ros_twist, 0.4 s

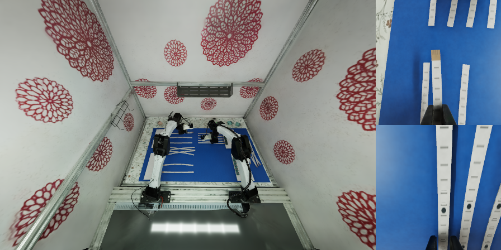R 427 -144 25, 0 0 -100, 100 -4 0, 13. L 521 99 56, 15 -53 -83, -99 -6 -14, 8. Camera -94 83 881, 65 0 -76, 0 -100 0

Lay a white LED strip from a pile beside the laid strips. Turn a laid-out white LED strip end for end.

right_twist: {linear: {x: 0.001, y: 0.000, z: 0.013}, angular: {x: 0.00, y: 0.00, z: 0.00}}
right_gripper: {position: 0.023}
left_twist: {linear: {x: -0.031, y: 0.054, z: 0.060}, angular: {x: 0.15, y: 0.62, z: 1.25}}
left_gripper: {position: 0.005}
